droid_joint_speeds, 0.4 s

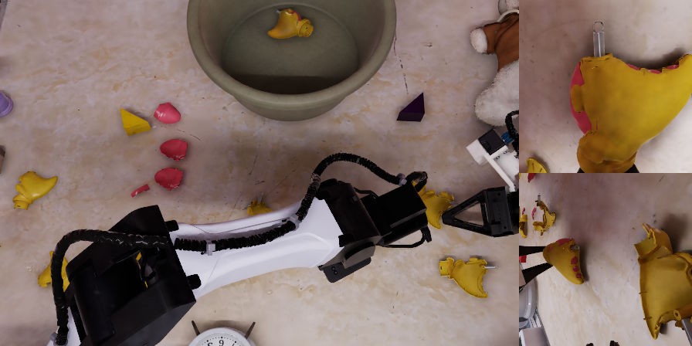R joints -19 107 53 -58 -53 -46, 255 -250 59, 4 83 -55, 29 -54 -79, 11. L joints -65 125 94 -54 -18 -3, 229 -63 37, 29 6 -96, -84 -47 -28, 21. Camera -7 -1 850, 39 4 -92, 2 -100 -4

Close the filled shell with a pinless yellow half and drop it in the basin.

[0.00, 0.00, 0.00, 0.00, 0.00, 0.00, 0.61, 0.00, -0.05, 0.09, -0.20, -0.01, 0.01, 0.84]
